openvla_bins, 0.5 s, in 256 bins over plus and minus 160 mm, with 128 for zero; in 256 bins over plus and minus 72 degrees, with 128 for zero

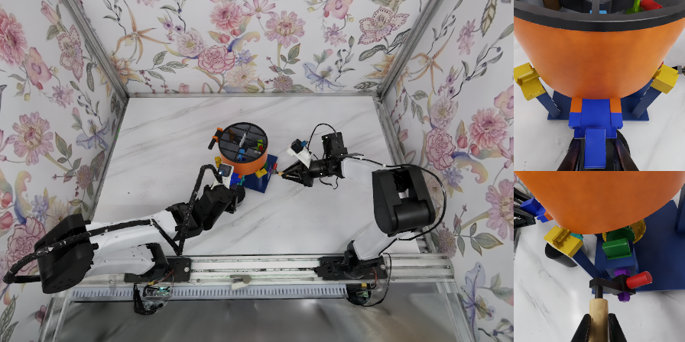R 99 11 924, -88 17 45, 27 -60 75, 14. L -85 47 872, 30 -45 84, 94 29 -18, 27. Camera 903, 0 -50 -87

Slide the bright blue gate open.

128 128 128 128 128 128 0 128 128 129 128 128 128 70
